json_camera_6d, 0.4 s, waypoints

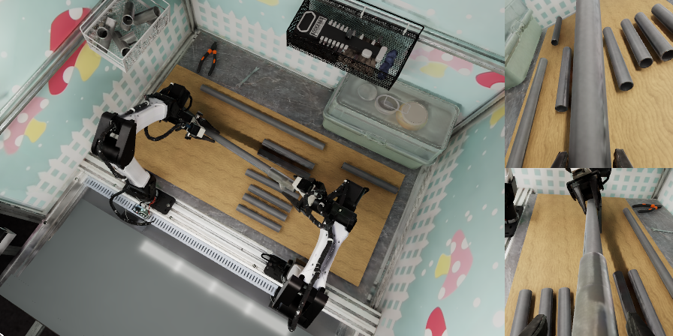R 123 57 1023, -74 -45 49, 59 -79 16, 59. L -138 -116 1176, 87 44 21, -47 87 16, 27. Camera 1206, 0 -32 -95
{"right": {"position": [0.123, 0.057, 1.023], "rotation": [-0.319, -0.411, -0.854, 0.589, -0.792, 0.161], "gripper": 0.059}, "left": {"position": [-0.138, -0.116, 1.176], "rotation": [0.110, 0.234, -0.966, -0.474, 0.866, 0.156], "gripper": 0.027}}

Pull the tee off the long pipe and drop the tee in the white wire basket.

{"right": {"position": [0.124, 0.056, 1.030], "rotation": [-0.345, -0.411, -0.844, 0.601, -0.787, 0.138], "gripper": 0.000}, "left": {"position": [-0.138, -0.116, 1.176], "rotation": [0.105, 0.244, -0.964, -0.476, 0.863, 0.167], "gripper": 0.000}}
